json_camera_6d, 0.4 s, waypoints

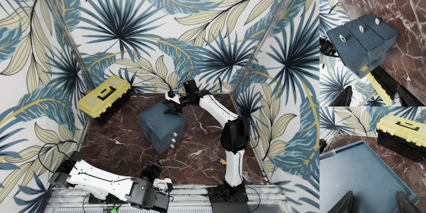R 33 6 843, -90 30 30, -7 -81 58, 68. L -35 265 674, 17 -35 92, -48 78 39, 66. Camera 894, 1 -63 -78
{"right": {"position": [0.033, 0.006, 0.843], "rotation": [-0.422, -0.505, -0.753, -0.072, -0.809, 0.583], "gripper": 0.068}, "left": {"position": [-0.035, 0.265, 0.674], "rotation": [0.858, 0.513, 0.034, -0.484, 0.782, 0.392], "gripper": 0.066}}

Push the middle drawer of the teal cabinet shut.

{"right": {"position": [0.033, 0.016, 0.850], "rotation": [-0.458, -0.529, -0.714, -0.065, -0.781, 0.621], "gripper": 0.069}, "left": {"position": [-0.035, 0.263, 0.673], "rotation": [0.859, 0.511, 0.036, -0.481, 0.780, 0.400], "gripper": 0.067}}
